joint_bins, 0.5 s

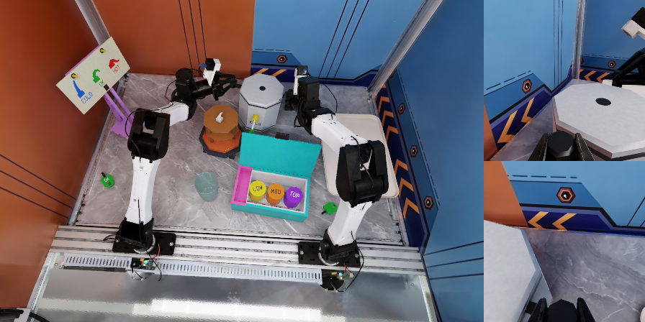R joints 15 109 79 0 7 6, 540 -175 177, 86 12 -50, 12 -99 -3, 24. L joints -11 143 102 47 56 -7, 585 55 185, 40 -91 6, -92 -40 3, 23. Camera -141 -9 913, 46 1 -89, 6 -100 2

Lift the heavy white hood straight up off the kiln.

129 128 128 129 130 128 0 129 128 129 128 129 128 0
